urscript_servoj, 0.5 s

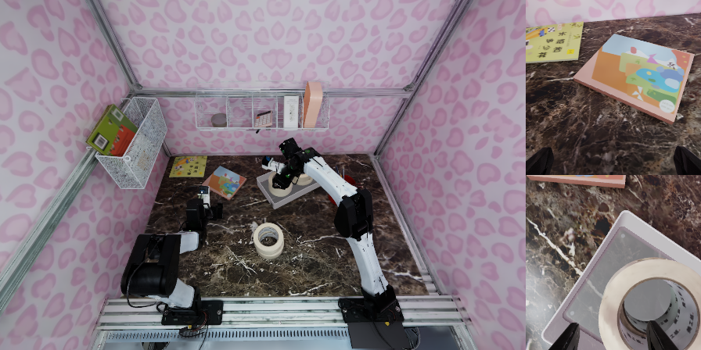R joints 28 136 131 -61 -14 -31, 472 -5 112, 22 39 -89, 88 -47 1, 51. L joints -2 89 27 35 -1 3, 398 292 74, 89 -1 -46, -4 -100 -6, 92. Camera -106 63 879, 63 0 -78, -1 -100 -1
servoj([0.4952, 2.3756, 2.2890, -1.0720, -0.2460, -0.5403]) # right
rq_move(114) # right
servoj([-0.0265, 1.5497, 0.4658, 0.6180, -0.0228, 0.0573]) # left
rq_move(0) # left

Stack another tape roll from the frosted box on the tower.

servoj([0.4894, 2.3867, 2.3034, -1.0905, -0.2703, -0.5563]) # right
rq_move(111) # right
